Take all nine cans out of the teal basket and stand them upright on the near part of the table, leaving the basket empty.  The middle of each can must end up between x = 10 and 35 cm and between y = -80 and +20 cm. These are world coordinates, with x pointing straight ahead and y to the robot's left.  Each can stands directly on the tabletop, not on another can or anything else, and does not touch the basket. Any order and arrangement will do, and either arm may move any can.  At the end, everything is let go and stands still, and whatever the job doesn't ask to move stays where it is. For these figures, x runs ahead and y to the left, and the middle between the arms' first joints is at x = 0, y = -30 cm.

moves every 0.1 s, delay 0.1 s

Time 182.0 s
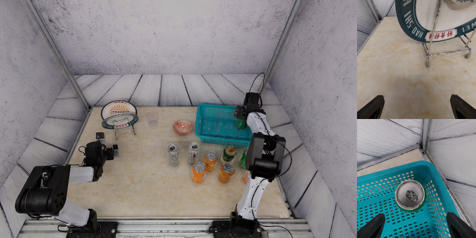C548 R599683420532571563589500455082 L403705386489549586599506509089

R497505512
R497506509497499500500
R496506506497499500500
R496506503
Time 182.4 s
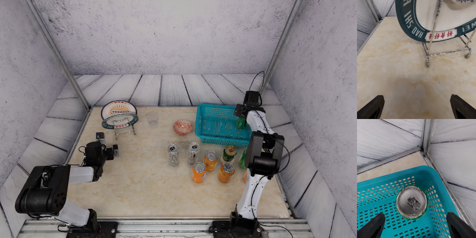C548 R599683423532571563590500456082 L403705386489549586599506509089

R496505502
R496505503
R496505503
R497504502
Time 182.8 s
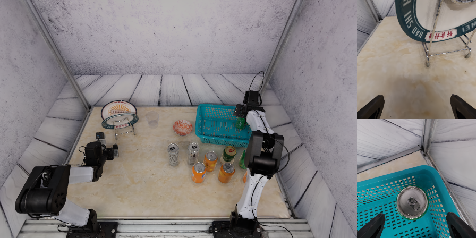C548 R599683424531572562590499456082 L403705386489549586599506509089

R498504500
hold
hold
hold
